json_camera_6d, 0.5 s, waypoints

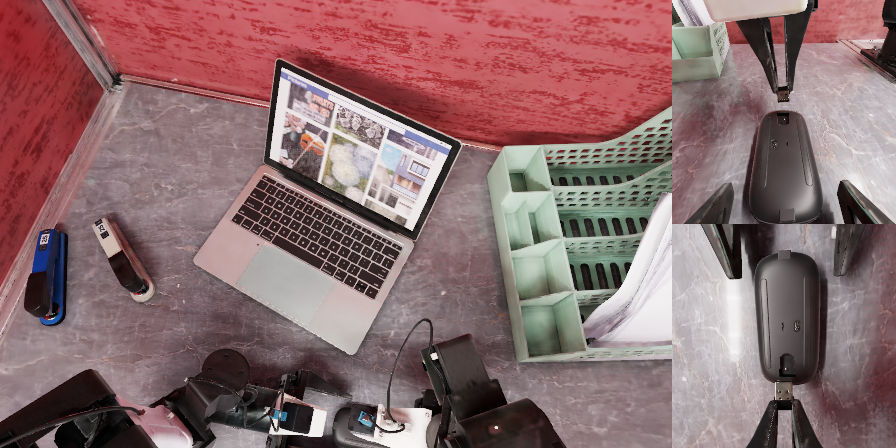R 109 286 637, -23 41 88, 19 -87 46, 13. L 1 283 676, 96 26 14, -20 91 -37, 76. Camera 761, -1 -39 -92
{"right": {"position": [0.109, 0.286, 0.637], "rotation": [-0.954, -0.273, -0.121, 0.190, -0.869, 0.458], "gripper": 0.013}, "left": {"position": [0.001, 0.283, 0.676], "rotation": [0.222, -0.325, -0.919, -0.196, 0.909, -0.368], "gripper": 0.076}}

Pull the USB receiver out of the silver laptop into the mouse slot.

{"right": {"position": [0.108, 0.287, 0.642], "rotation": [-0.954, -0.277, -0.116, 0.195, -0.865, 0.462], "gripper": 0.000}, "left": {"position": [0.004, 0.285, 0.686], "rotation": [0.239, -0.347, -0.907, -0.184, 0.901, -0.393], "gripper": 0.076}}
